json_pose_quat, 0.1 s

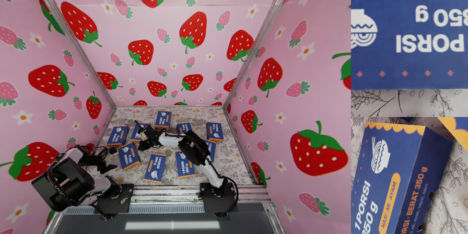R 244 202 69, -12 75 -65, 57 -48 -66, 0. L 161 357 72, 25 -45 -86, -88 -48 0, 89. Camera -73 -51 800, 64 -1 -77, -1 -100 0
{"right": {"position": [0.244, 0.202, 0.069], "rotation": [0.414, -0.857, -0.298, -0.074], "gripper": 0.000}, "left": {"position": [0.161, 0.357, 0.072], "rotation": [0.137, 0.829, -0.490, 0.230], "gripper": 0.089}}

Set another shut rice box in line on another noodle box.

{"right": {"position": [0.244, 0.206, 0.053], "rotation": [0.419, -0.853, -0.302, -0.075]}, "left": {"position": [0.168, 0.361, 0.045], "rotation": [0.122, 0.831, -0.490, 0.233], "gripper": 0.090}}
